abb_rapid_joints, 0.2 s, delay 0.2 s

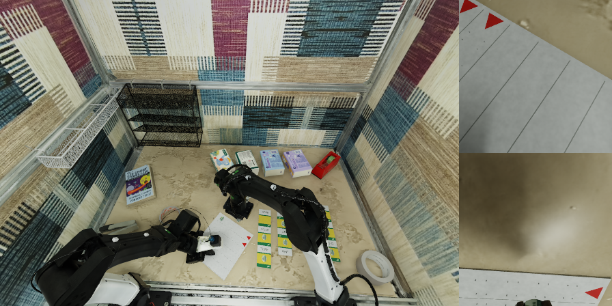R joints 46 124 103 -72 1 71, 286 -20 53, -5 -5 -100, -44 -90 7, 12. L joints -35 78 24 -8 32 47, 159 83 16, 0 -66 -75, -100 0 -1, 0. Camera -102 -1 834, 69 3 -72, 3 -100 -1
T_ROB_R: MoveAbsJ [45.6,124.0,102.7,-72.2,0.7,71.0], vmax, fine, tool0;
T_ROB_R: g_MoveTo 12.2;
T_ROB_L: MoveAbsJ [-35.2,78.1,24.2,-8.4,31.9,47.2], vmax, fine, tool0;
T_ROB_L: g_MoveTo 0.0;

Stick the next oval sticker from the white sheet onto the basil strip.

T_ROB_R: MoveAbsJ [36.3,112.6,88.8,-66.0,0.7,47.0], vmax, fine, tool0;
T_ROB_R: g_MoveTo 7.4;
T_ROB_L: MoveAbsJ [-35.1,78.5,24.3,-9.8,31.1,47.1], vmax, fine, tool0;
